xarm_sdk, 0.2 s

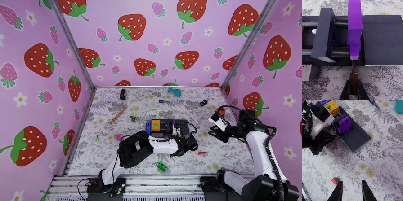R 233 -273 181, 42 52 -74, 77 -63 -1, 29. L 262 -86 34, 70 -2 -72, -4 -100 -1, 12. Camera -123 66 883, 64 0 -77, -1 -100 0
right.set_servo_cartesian([232.7, -273.5, 181.5, -179.2, -42.1, 50.2])
right.set_gripper_position(269)
left.set_servo_cartesian([262.3, -86.0, 34.3, -179.3, -44.3, -2.5])
left.set_gripper_position(110)

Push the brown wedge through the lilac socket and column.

right.set_servo_cartesian([232.7, -273.3, 181.6, -179.2, -42.1, 50.2])
right.set_gripper_position(274)
left.set_servo_cartesian([276.2, -90.3, 40.9, -180.8, -45.9, -1.0])
left.set_gripper_position(0)
